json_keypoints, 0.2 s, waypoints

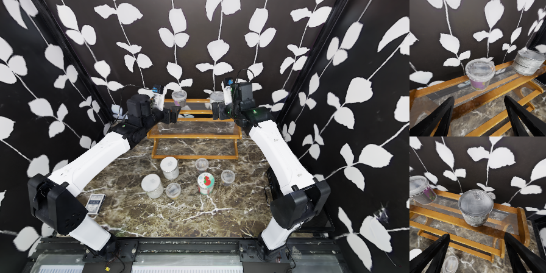R 481 -144 352, 83 24 -51, 28 -96 0, 92. L 493 89 341, 88 -39 -27, -40 -92 1, 85. Camera -54 -59 797, 64 -1 -77, 0 -100 1
{"right": {"points": [381.9, -172.9, 413.1, 465.8, -90.4, 352.3, 496.9, -198.0, 352.3]}, "left": {"points": [387.6, 135.4, 373.4, 472.3, 40.5, 341.7, 514.5, 136.8, 341.0]}}

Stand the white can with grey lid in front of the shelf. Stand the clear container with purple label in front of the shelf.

{"right": {"points": [394.8, -167.8, 409.0, 478.7, -84.7, 348.2, 510.0, -193.8, 348.3]}, "left": {"points": [399.4, 127.9, 370.5, 484.0, 33.2, 338.5, 526.2, 129.0, 337.9]}}
